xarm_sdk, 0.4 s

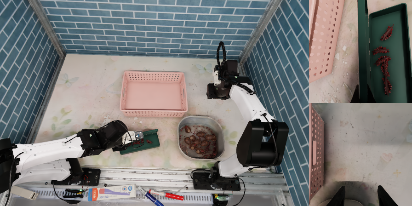R 374 -303 148, 45 2 -89, 4 -100 0, 47. L 176 93 68, 49 -39 -78, -87 -22 -44, 8. Camera -143 -18 877, 53 -1 -85, 3 -100 2
right.set_servo_cartesian([373.8, -303.3, 147.6, -179.9, -26.8, 2.4])
right.set_gripper_position(435)
left.set_servo_cartesian([176.4, 92.9, 68.5, -150.5, -26.4, -90.1])
left.set_gripper_position(72)

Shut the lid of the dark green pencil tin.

right.set_servo_cartesian([373.8, -303.3, 147.6, -179.9, -26.9, 2.4])
right.set_gripper_position(437)
left.set_servo_cartesian([163.9, 98.3, 60.4, -136.4, -22.4, -90.3])
left.set_gripper_position(257)
